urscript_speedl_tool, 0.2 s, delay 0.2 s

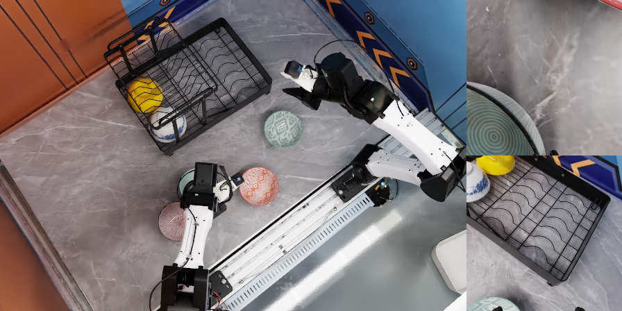R 147 1148 535, -68 60 42, 39 -19 90, 39. L -73 1365 269, 5 97 23, 57 16 -81, 5. Camera 1426, 0 96 28, 100 0 0

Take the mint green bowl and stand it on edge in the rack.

speedl(in_tool([0.036, -0.134, 0.004, 0.23, -0.37, -0.04]), a=5) # right
rq_move(147) # right
speedl(in_tool([0.025, -0.022, -0.032, 0.28, -0.19, 0.25]), a=5) # left
rq_move(255) # left
